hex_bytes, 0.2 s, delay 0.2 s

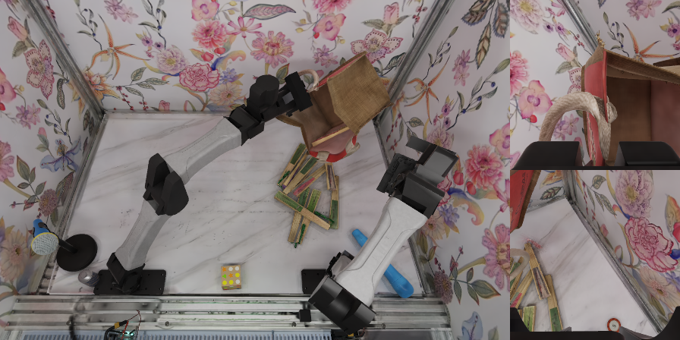R 381 676 372, 35 70 62, 87 0 -49, 53. L 159 619 669, 81 5 58, 46 55 -70, 6. Camera 932, 2 84 54, 100 -2 0

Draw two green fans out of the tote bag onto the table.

8008008008008008004747E98148017F87F480DFFF
